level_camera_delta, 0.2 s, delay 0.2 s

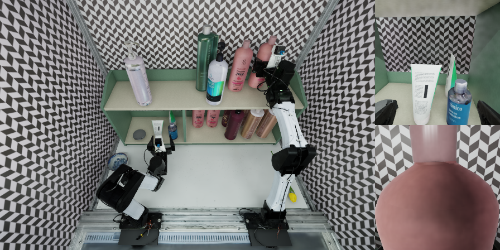R 369 382 713, 1 -14 99, 100 0 -1, 79. L -149 693 474, -9 -12 99, 100 -1 9, 94. Camera 899, -1 78 63, 100 1 0

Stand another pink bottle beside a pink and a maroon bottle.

R500488494504500500460 L500500500500500500501
